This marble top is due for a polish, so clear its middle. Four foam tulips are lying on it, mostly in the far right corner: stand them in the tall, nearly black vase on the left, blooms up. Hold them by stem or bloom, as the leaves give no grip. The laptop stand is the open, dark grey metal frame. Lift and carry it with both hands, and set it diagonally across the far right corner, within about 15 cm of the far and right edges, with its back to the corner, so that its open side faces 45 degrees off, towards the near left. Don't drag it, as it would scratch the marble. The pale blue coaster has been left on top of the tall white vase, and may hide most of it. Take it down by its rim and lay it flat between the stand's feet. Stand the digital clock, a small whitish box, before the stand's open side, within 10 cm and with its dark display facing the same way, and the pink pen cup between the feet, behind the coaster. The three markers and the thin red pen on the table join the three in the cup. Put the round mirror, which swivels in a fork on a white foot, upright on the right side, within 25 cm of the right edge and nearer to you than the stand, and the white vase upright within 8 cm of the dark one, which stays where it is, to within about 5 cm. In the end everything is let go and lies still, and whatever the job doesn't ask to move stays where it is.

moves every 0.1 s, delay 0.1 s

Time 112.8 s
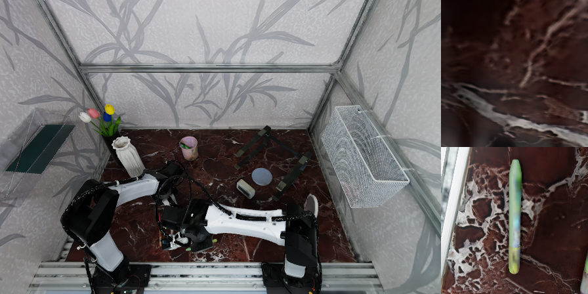C551 R484691299499599511472489595045 L440719357473594523421493439045

L503508504501501499500
L502507503
L502507501
L502507501
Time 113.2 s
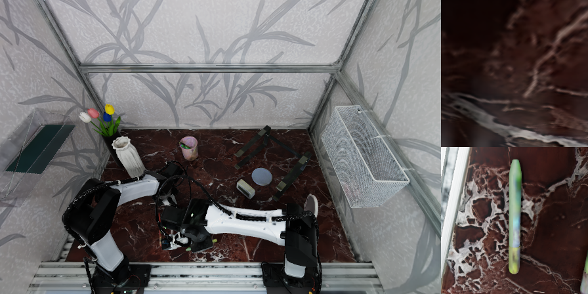C551 R484691299499599511472489595045 L439720357473593525421493439045

L502507501499500499481
L503507500499500499481
L503507500499500499490
L504507499
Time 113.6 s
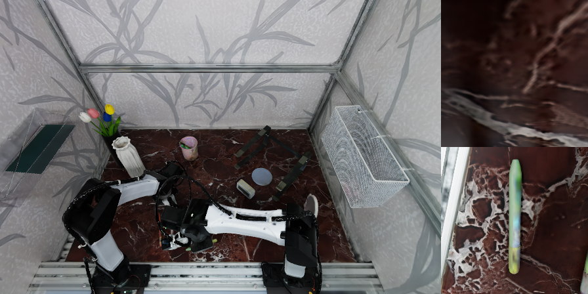C551 R484691299499599511472489595045 L439720358472593525421493439027

L503507499
L503507498
L503507498498500498473
L503507498498500499473
L503507497498500498489
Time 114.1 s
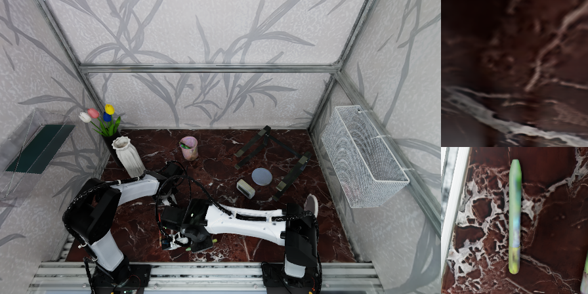C551 R484691299499599511472489595045 L439720358472592526421493439012

L503507497498500498489
L503507497498500498489
L502507496497500499490
L502507494497500499490
L501501492495500499490
L499496489494500500490
L501480491496497498490
L502464492497494497490
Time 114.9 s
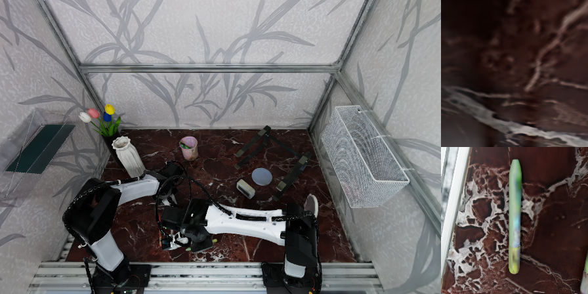C551 R484691299499599511472489595045 L439720358472593525421492439012

L508450506505483489490
L513439522514474483490
L516434534521465478490
L516435538523461475490
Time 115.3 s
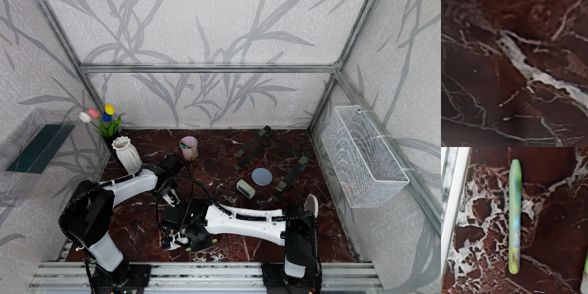C551 R484691299499599511472489595045 L440711360476594523431500428012

L516437538523460473490
L516436539523460471490
L516433540523460469490
L517430542524461467490
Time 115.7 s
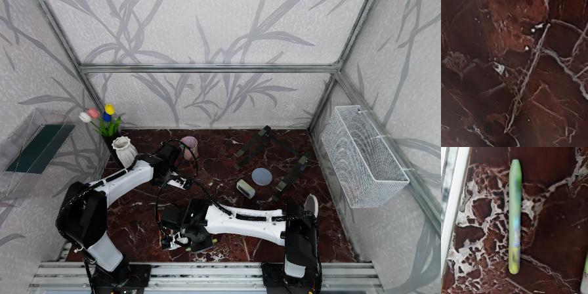C551 R484691299499599511472489595045 L443700369485594531459522412012

L517429543523462466490
L518429544523462464490
L519428545523463463490
L519430546522464461490
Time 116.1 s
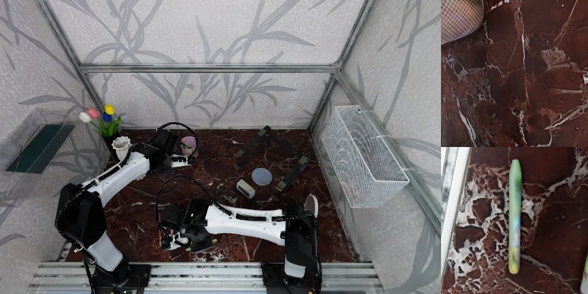C551 R484691299499599511472489595045 L447683382497589545507545411012

L518433546521465460490
L518434547520466459490
L518434548520468457490
L519432549521469455490
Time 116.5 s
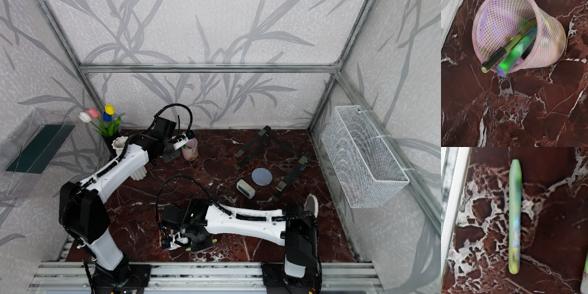C551 R484691299499599511472489595045 L450672391506582557545548425012

L519433549522471453490
L519434550523472451490
L519441550524474450490
L519446551525476449490
